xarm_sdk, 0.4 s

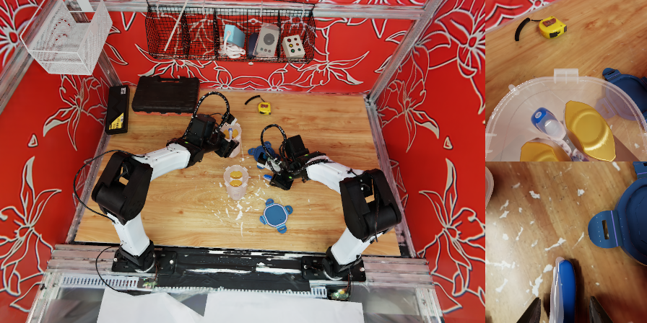R 306 -122 20, 17 40 -90, 92 -40 0, 44. L 430 52 94, 60 -52 -61, -65 -76 0, 70. Camera -112 -10 908, 48 1 -88, 4 -100 1
right.set_servo_cartesian([306.4, -121.6, 19.5, -179.8, -25.8, 66.4])
right.set_gripper_position(398)
left.set_servo_cartesian([430.1, 52.4, 93.9, -179.6, -52.3, -41.2])
left.set_gripper_position(639)

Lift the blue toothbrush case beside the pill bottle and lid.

right.set_servo_cartesian([305.3, -121.2, 17.7, -179.8, -24.9, 67.0])
right.set_gripper_position(402)
left.set_servo_cartesian([429.9, 52.6, 94.1, -179.6, -52.2, -41.2])
left.set_gripper_position(546)
